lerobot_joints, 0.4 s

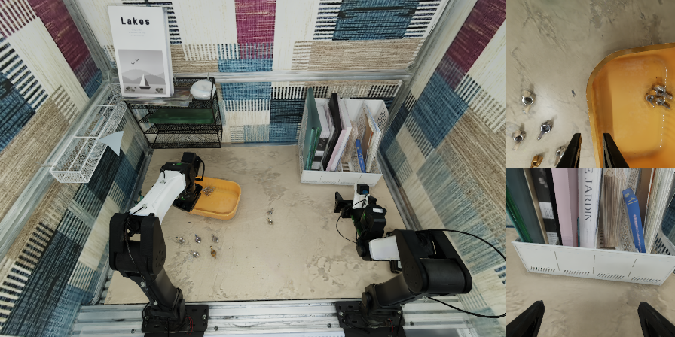R joints -3 87 15 61 -1 -2, 377 -316 110, 97 -2 -22, -1 -100 3, 89. L joints -7 99 80 -63 -11 -75, 350 291 111, 14 16 -98, 93 -37 7, 23. Camera -106 52 891, 62 0 -78, -2 -100 -1
{"right_j1.pos": -2.7, "right_j2.pos": 87.4, "right_j3.pos": 15.0, "right_j4.pos": 60.9, "right_j5.pos": -1.5, "right_j6.pos": -2.0, "right_grip.pos": 100, "left_j1.pos": -7.2, "left_j2.pos": 99.3, "left_j3.pos": 79.8, "left_j4.pos": -62.6, "left_j5.pos": -10.6, "left_j6.pos": -75.2, "left_grip.pos": 26}

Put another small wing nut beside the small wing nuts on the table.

{"right_j1.pos": -2.7, "right_j2.pos": 87.4, "right_j3.pos": 15.0, "right_j4.pos": 60.9, "right_j5.pos": -1.5, "right_j6.pos": -2.0, "right_grip.pos": 100, "left_j1.pos": -10.1, "left_j2.pos": 122.1, "left_j3.pos": 109.8, "left_j4.pos": -68.9, "left_j5.pos": -6.3, "left_j6.pos": -82.4, "left_grip.pos": 27}
